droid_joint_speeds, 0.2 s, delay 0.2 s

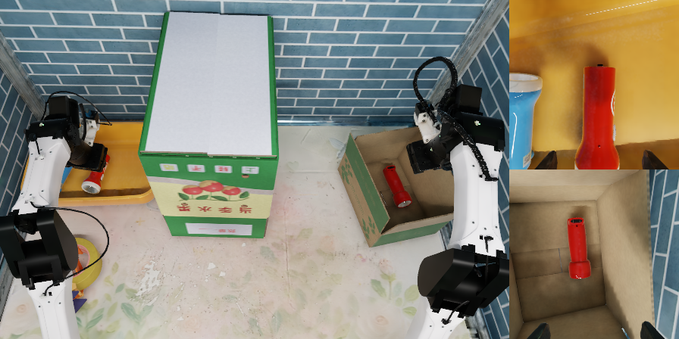R joints -13 122 132 -77 7 -24, 466 -433 236, 36 -19 -91, 12 -96 25, 63. L joints 9 141 132 -62 0 16, 550 389 92, 33 5 -94, -12 -99 -9, 60. Camera -5 5 963, 52 -5 -85, -2 -100 4

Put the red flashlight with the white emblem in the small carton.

[-0.01, 0.00, 0.00, 0.00, -0.01, -0.01, 0.33, -0.02, 0.24, -0.20, 0.45, -0.03, -0.06, 0.35]
